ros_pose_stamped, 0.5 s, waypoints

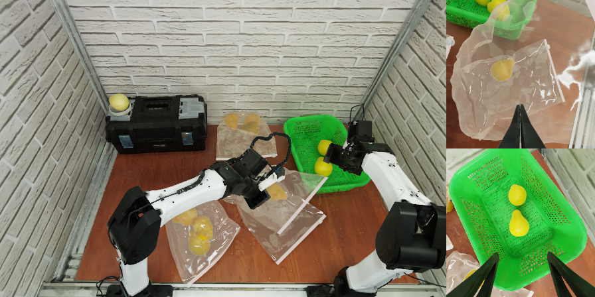R 407 -360 166, 51 -13 -85, -40 -91 -10, 76. L 274 -79 151, 20 -53 -82, -91 -41 4, 0. Camera -126 51 887, 63 0 -77, 1 -100 0
right_pose: {position: {x: 0.4071, y: -0.3605, z: 0.1655}, orientation: {x: 0.939, y: -0.208, z: 0.274, w: 0.007}}
right_gripper: {position: 0.0757}
left_pose: {position: {x: 0.2737, y: -0.0786, z: 0.1508}, orientation: {x: 0.804, y: -0.514, z: 0.238, w: 0.180}}
left_gripper: {position: 0.0000}

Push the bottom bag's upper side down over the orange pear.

right_pose: {position: {x: 0.3601, y: -0.3541, z: 0.1671}, orientation: {x: 0.954, y: -0.021, z: 0.298, w: -0.025}}
right_gripper: {position: 0.0575}
left_pose: {position: {x: 0.2525, y: -0.1127, z: 0.0782}, orientation: {x: 0.841, y: -0.483, z: 0.208, w: 0.129}}
